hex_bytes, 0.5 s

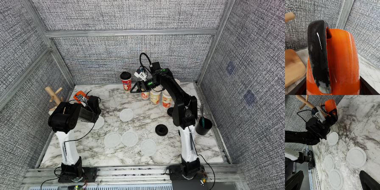R -56 620 584, -86 51 -4, 36 67 65, 93. L -444 775 633, -69 22 69, 65 -25 72, 76. Camera 874, -1 75 66, 100 2 0

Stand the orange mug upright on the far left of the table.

80B7F981680F7E480E00B7A196D5C46117AB8359C1
